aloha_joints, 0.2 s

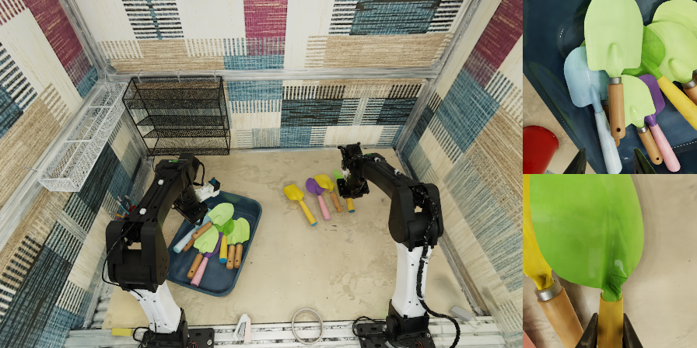R joints 7 123 98 -54 7 5, 458 -272 42, 19 -9 -98, 0 -100 10, 21. L joints -5 102 87 -74 0 39, 332 278 122, 0 0 -100, -68 -73 0, 43. Camera -116 64 876, 64 -1 -77, -3 -100 -1
[-0.085, 1.784, 1.525, -1.295, 0.000, 0.678, 0.46, 0.116, 2.146, 1.712, -0.937, 0.114, 0.085, 0.22]

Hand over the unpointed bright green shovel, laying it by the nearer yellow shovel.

[-0.086, 1.784, 1.521, -1.311, -0.002, 0.674, 0.47, 0.104, 2.171, 1.710, -0.964, 0.133, 0.085, 0.00]
